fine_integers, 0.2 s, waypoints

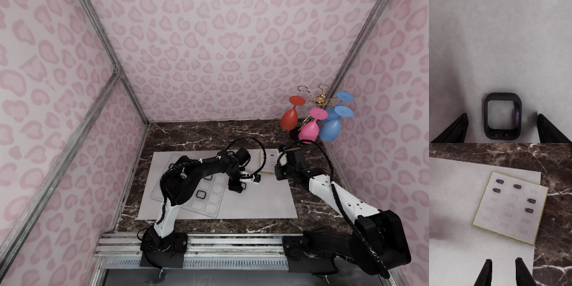R 316 -222 108, 57 12 -81, 21 -98 0, 27. L 274 -38 18, -4 -30 -95, -99 17 -1, 75. Camera -117 36 887, 60 6 -79, 4 -100 -5
31559,-22195,10805,-29172,-3085,-9381,2660,27392,-3766,1837,18630,-22189,2971,7527

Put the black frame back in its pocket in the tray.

31555,-22196,10800,-29171,-3085,-9382,2944,27187,-4124,2339,18336,-21952,2942,7589
